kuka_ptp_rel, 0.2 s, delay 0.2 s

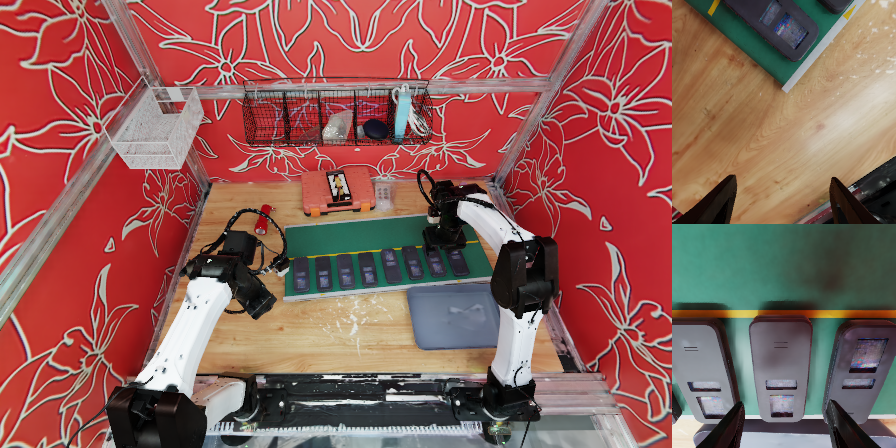R joints 12 120 102 -73 1 5, 393 -231 81, -1 -1 -100, 10 -100 1, 61. L joints -6 68 58 -68 3 40, 220 272 140, 20 -8 -98, -71 -70 -9, 66. Camera -99 63 864, 61 2 -79, 0 -100 -2

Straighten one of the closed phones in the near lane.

R: PTP_REL {A1 0.09, A2 0.17, A3 -1.67, A4 1.73, A5 0.01, A6 0.06}
R: GRIP(61.8)
L: GRIP(67.2)
